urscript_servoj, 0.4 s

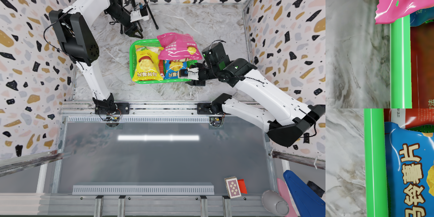R joints 38 49 37 -46 -19 -52, 141 -123 123, 20 56 -80, 96 3 26, 45. L joints -12 120 104 -66 35 69, 403 124 125, 1 -59 -81, -99 -10 6, 44. Camera -122 0 693, 18 0 -98, 0 -100 0
servoj([0.6707, 0.8536, 0.6472, -0.7997, -0.3350, -0.9116]) # right
rq_move(133) # right
servoj([-0.2149, 2.0865, 1.8097, -1.1489, 0.6029, 1.2124]) # left
rq_move(135) # left

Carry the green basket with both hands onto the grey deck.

servoj([0.6681, 0.8595, 0.6781, -0.8179, -0.3574, -0.9425]) # right
rq_move(137) # right
servoj([-0.2191, 2.0980, 1.8234, -1.2096, 0.6450, 1.2290]) # left
rq_move(136) # left
